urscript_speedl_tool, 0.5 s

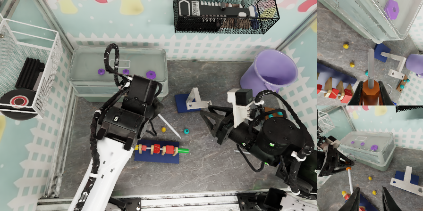R 177 426 171, -60 38 70, 80 28 54, 32. L 10 503 215, 26 82 52, 68 -53 50, 18. Camera 750, 6 91 40, 100 -7 0

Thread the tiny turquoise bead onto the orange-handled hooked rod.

speedl(in_tool([0.008, 0.103, -0.051, -0.18, -0.17, 0.14]), a=5) # right
rq_move(146) # right
speedl(in_tool([-0.041, -0.006, 0.023, 0.09, -0.28, -0.21]), a=5) # left
rq_move(255) # left
